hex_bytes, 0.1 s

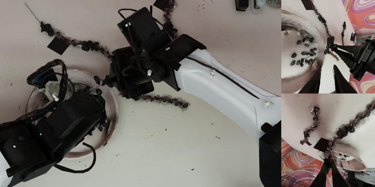R -3 760 315, -47 87 14, 32 32 -89, 10. L -42 729 245, 34 69 64, 68 -65 34, 27. Camera 853, 7 94 35, 100 -7 0

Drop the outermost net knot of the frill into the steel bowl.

800800800800800800FFF7F37F984D7FA8357C4B1C
